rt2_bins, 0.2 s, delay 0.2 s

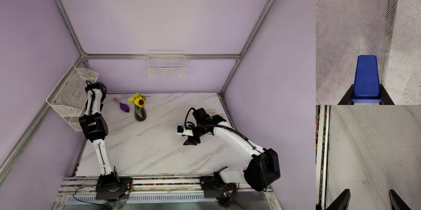R 211 -115 152, -2 54 -84, 100 -3 -4, 55. L 408 508 180, -10 64 -76, -3 -76 -64, 31. Camera -127 59 890, 64 -2 -77, -2 -100 1

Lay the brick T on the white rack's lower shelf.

0 128 128 128 128 128 128 101 128 128 128 128 128 128 173
